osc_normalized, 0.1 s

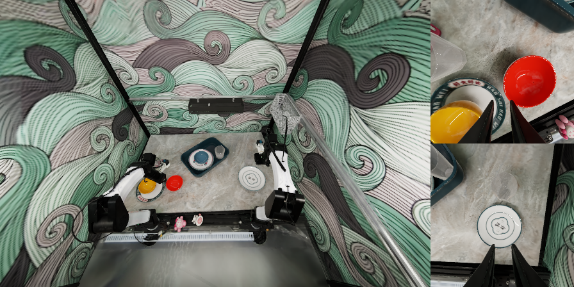R 298 -344 206, 32 3 -95, 9 -100 0, 28. L 240 281 97, 18 -18 -97, -44 -89 8, 28. Camera -135 -70 894, 65 0 -76, -1 -100 -1

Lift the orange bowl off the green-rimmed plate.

[0.000, 0.000, 0.000, 0.000, 0.000, 0.000, 0.41, 0.010, -0.015, -0.008, -0.018, -0.001, -0.022, 0.40]
